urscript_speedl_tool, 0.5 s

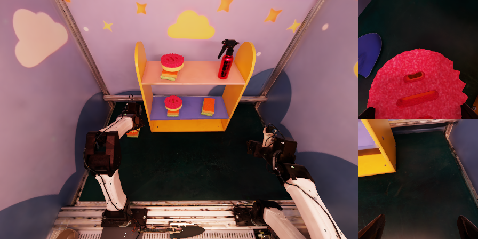R 406 623 345, 11 62 78, 99 0 -14, 97. L -293 731 537, -30 83 47, 85 1 53, 84. Camera 799, 1 78 63, 100 -1 0

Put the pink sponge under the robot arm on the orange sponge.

speedl(in_tool([0.000, 0.000, 0.000, 0.00, 0.00, 0.00]), a=5) # right
rq_move(3) # right
speedl(in_tool([0.001, -0.002, -0.006, 0.00, 0.01, 0.00]), a=5) # left
rq_move(0) # left
